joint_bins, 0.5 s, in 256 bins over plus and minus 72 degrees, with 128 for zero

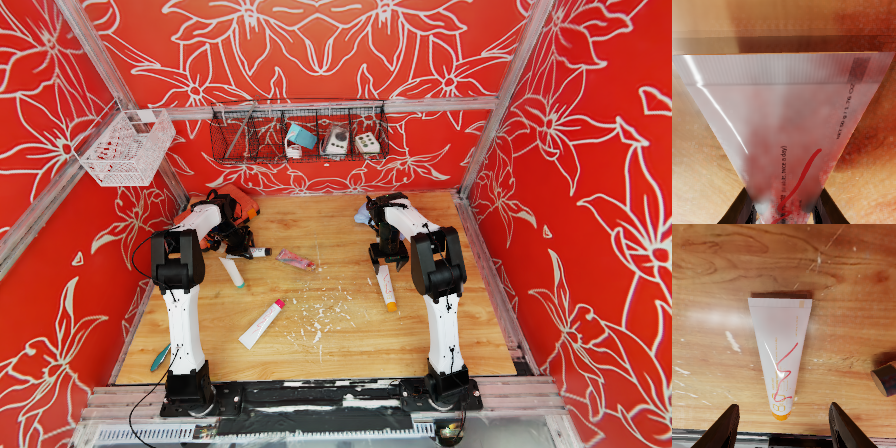R joints 16 123 101 -82 -3 8, 338 -206 72, -26 -2 -97, 11 -99 -1, 65. L joints 1 135 108 -62 17 -86, 457 256 20, 2 -30 -95, 100 -5 4, 38. Camera -146 -60 888, 64 1 -77, -2 -100 -3

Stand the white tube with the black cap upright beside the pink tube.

128 128 128 128 128 128 180 110 100 101 155 108 129 0
